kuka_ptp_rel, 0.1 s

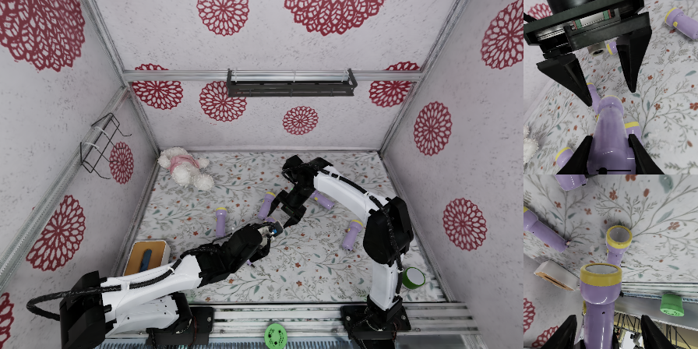R joints 33 113 99 -72 -36 67, 272 -5 164, -26 52 -81, -57 -76 -31, 59. L joints -60 64 38 -11 -22 18, 219 45 181, 70 -47 -54, -71 -53 -47, 37. Camera -131 53 888, 64 -1 -77, -1 -100 0

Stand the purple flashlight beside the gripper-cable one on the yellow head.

R: PTP_REL {A1 1.74, A2 0.04, A3 -1.15, A4 1.77, A5 1.80, A6 2.19}
R: GRIP(59.5)
L: PTP_REL {A1 1.39, A2 -2.30, A3 0.67, A4 -4.29, A5 2.42, A6 1.74}
L: GRIP(0.6)
